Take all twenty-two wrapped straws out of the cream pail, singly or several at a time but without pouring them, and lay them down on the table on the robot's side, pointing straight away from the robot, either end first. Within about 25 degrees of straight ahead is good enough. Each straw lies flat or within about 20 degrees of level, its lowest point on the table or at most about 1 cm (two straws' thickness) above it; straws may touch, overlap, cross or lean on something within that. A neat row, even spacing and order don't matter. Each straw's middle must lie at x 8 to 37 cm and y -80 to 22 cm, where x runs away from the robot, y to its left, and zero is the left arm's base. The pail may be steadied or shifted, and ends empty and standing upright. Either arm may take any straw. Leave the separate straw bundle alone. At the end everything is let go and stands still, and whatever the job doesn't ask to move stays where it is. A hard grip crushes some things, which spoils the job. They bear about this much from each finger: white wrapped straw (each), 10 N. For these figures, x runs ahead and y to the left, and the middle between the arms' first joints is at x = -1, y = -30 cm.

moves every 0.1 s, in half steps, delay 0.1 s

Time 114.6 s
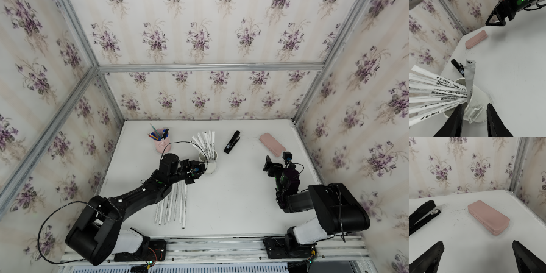C549 R590689378512517598599505487084 L501677360580535549528551418028

L508470501514504492500
L507476502511504494500
L506482501506502495500
L503488500
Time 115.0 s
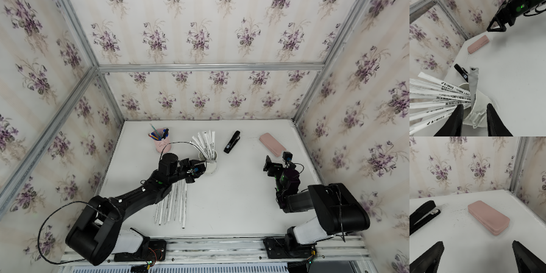C549 R590689378512517598599505487084 L502674360582530549528554420028

L501492502
hold
hold
hold
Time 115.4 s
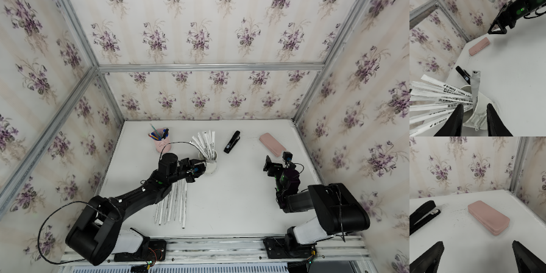C549 R590689378512517598599505487084 L502673360582529549528555421028

L512502506
L522504513
L534510525
L545508534
L546498538
L542494536505496496500
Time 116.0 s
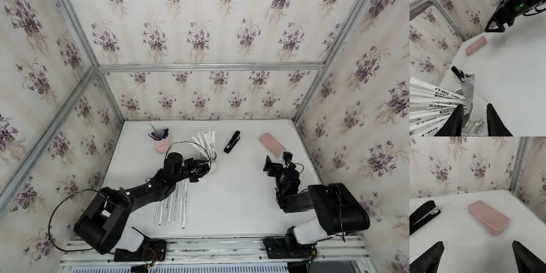C549 R590689378512517598599505487084 L507677362583531547526553419028

L526488528505494496481
L514488519503494498481
L507486512503496498490
L506490511
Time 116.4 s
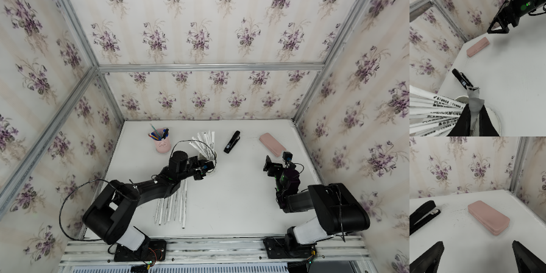C549 R590689378512517598599505487084 L511677365583530548527554420009

L506492508
L506492508
L506494508
L504496505
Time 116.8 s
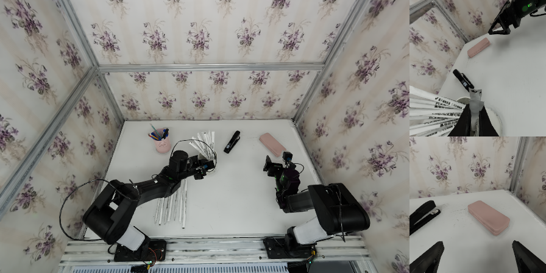C549 R590689378512517598599505487084 L511676365583529548527555421008

L501498504
hold
hold
L500500500500500500507
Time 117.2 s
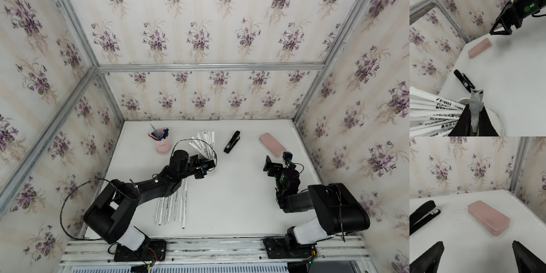C549 R590689378512517598599505487084 L512676366582529549528555421008

L500500500500500500507
L500500500500500500496
L500502500500500500493
hold
